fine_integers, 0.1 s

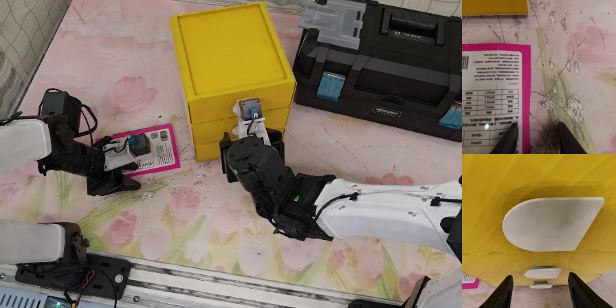R 269 32 122, 84 34 -42, 38 -93 0, 61. L 196 248 17, 21 -54 -82, -93 -36 0, 42. Camera -107 0 744, 47 7 -88, 16 -99 1
26930,3211,12160,-24417,-4766,-15504,6099,19638,24834,1730,22287,-15310,7066,4250

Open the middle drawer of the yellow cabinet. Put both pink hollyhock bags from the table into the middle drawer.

26908,2920,11965,-24581,-4820,-15526,6208,19623,25021,1558,22412,-15366,6985,4368
